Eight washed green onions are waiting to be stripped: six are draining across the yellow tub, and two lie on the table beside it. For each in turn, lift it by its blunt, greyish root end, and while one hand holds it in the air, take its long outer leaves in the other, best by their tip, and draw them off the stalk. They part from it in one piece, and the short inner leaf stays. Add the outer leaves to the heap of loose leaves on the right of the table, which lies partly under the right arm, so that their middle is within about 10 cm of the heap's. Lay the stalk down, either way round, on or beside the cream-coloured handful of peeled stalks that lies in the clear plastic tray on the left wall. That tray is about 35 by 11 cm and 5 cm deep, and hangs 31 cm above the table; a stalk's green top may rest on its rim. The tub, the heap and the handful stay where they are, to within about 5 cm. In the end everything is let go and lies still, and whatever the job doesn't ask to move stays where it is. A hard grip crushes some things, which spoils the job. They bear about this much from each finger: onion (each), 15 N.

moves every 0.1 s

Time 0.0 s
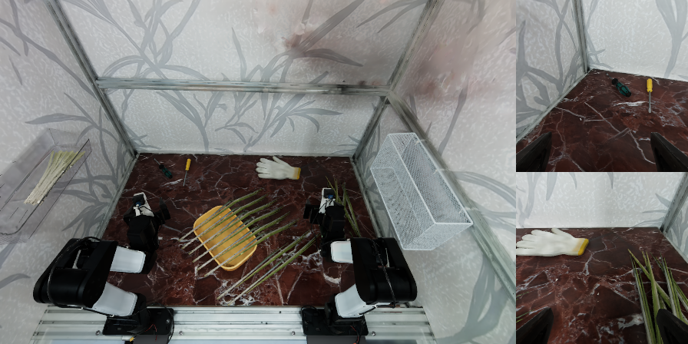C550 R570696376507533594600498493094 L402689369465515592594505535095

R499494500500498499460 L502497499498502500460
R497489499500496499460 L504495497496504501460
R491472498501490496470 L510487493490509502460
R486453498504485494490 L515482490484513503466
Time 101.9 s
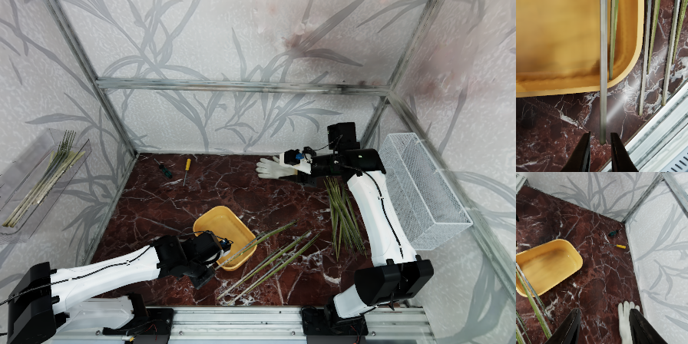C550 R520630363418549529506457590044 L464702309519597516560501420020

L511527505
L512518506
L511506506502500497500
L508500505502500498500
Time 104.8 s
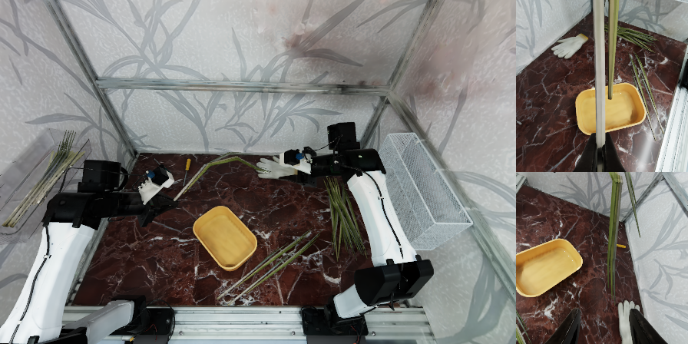C550 R521630363418550530506457590044 L445641338572557540548500412006

L501475498507510490500
L503483495505508493500
L503487496504506495500
L503490497503505496500
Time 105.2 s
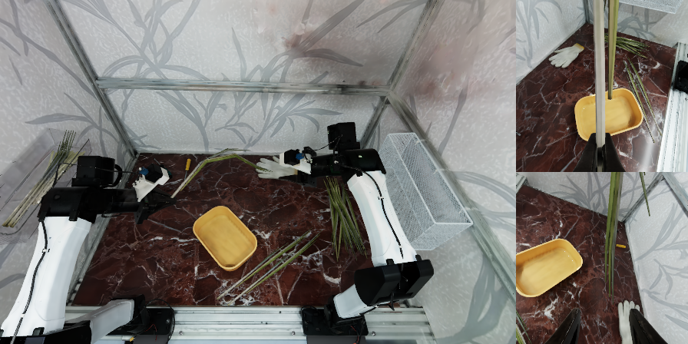C550 R521630363418550530506457590044 L445638337576553537544501410006

L502491498503503496500
L501491499503503496500
L501491499503502497500
L501492499503502497500
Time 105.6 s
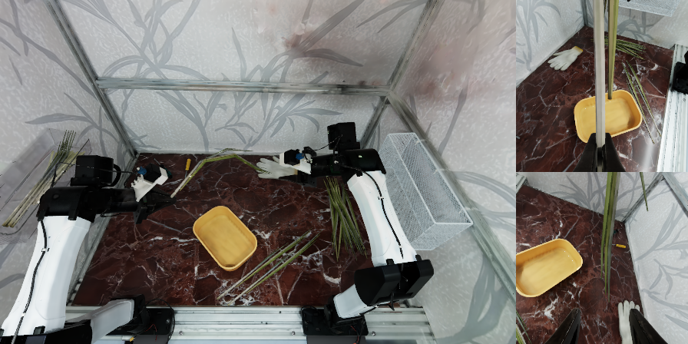C550 R521630363418550530506457590044 L445637337578551537542501409006

L502495499502502498500
L501498500
hold
hold
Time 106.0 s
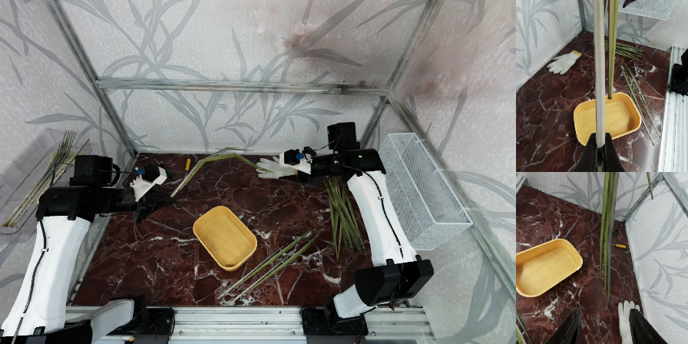C550 R521630363418550530506457590044 L446636337579549536541502409006

hold
hold
R496503502
R491507504
R480516508498501500500
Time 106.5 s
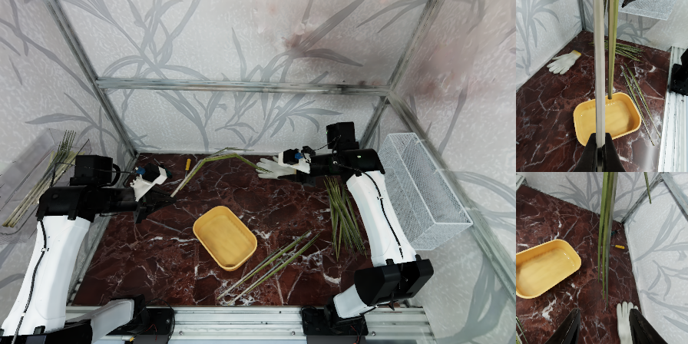C550 R519630364418549530506456590044 L446636337579549536541501409006

R472526511496501500500
R470528514496502500500
R472527517497503501500
R479523518498504501500
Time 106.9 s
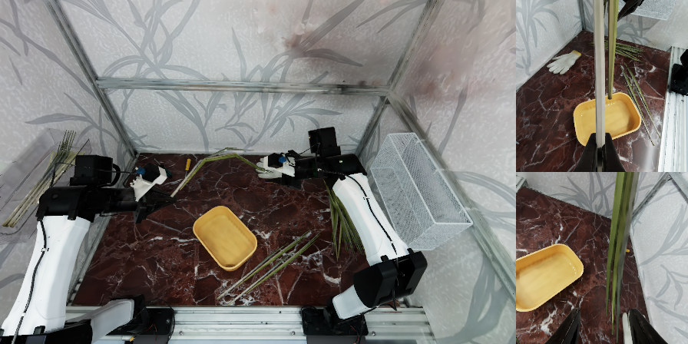C550 R510636365418549528506458591044 L446636337579549536541501409006

R485521516497504500500
R492516513498503500500
R496512510498502499500
R498512507498501499463
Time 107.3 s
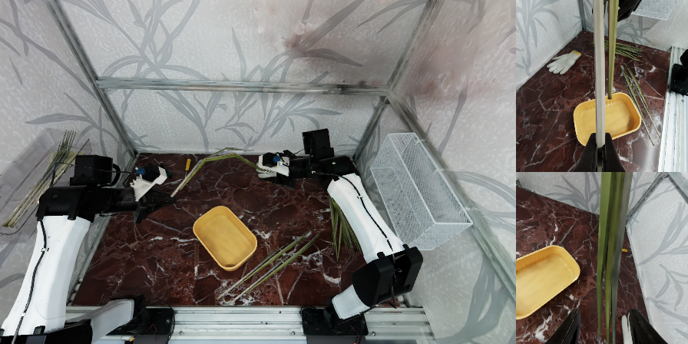C550 R508637368418549530508458590035 L446636337579549536541501409006

R498513506497501499463
R498513505497501499481
R498513505497500499500
R498512504
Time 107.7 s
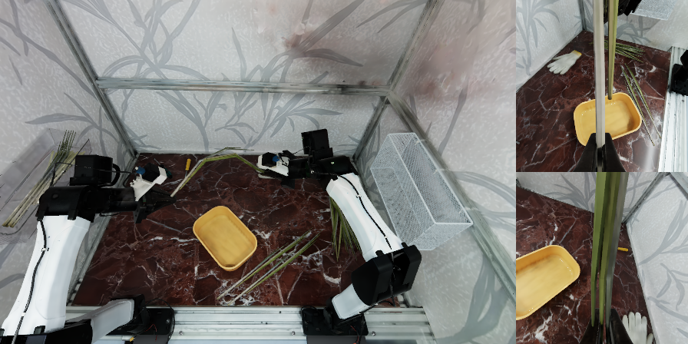C550 R507639369418549530508459591007 L446636337579549536541502409006

R499509503
R499504501
hold
hold
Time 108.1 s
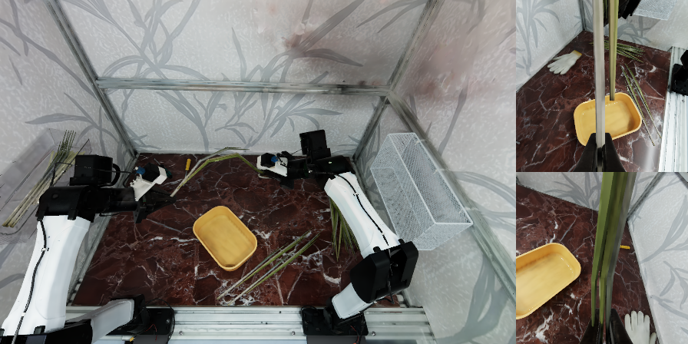C550 R507641369419550529508460591006 L446636337579549536541502409006

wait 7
R506498502500503499500 L496499500500498501500
R512496505501505498500 L493498500500496501500
R530492513502512495500 L482495501501492503500
R546487520503518492500 L473494501501488504500
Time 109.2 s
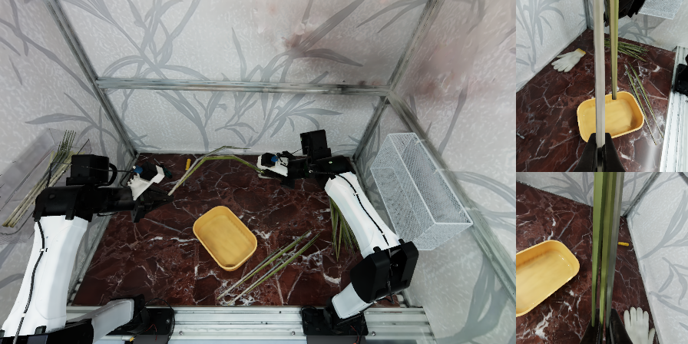C550 R510641371421552533511460591006 L443635338576550541546502411006

R567482530503527488500 L459490501502482506500
R580478536504532486500 L452489499502478508500
R587485538502538485500 L443487498502475510500
R589497539498542485500 L440487497502473511500
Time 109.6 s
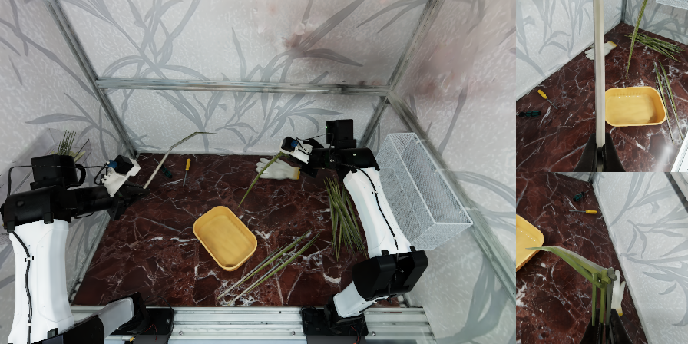C550 R533635382443558558534453581006 L426630340559553561567510427006

R588509540495545487500 L437488498501473511500
R589512542494547488500 L437490498500473511500
R591513542494549489500 L436491497499474511500
R592509541495550489500 L435492497497474511500
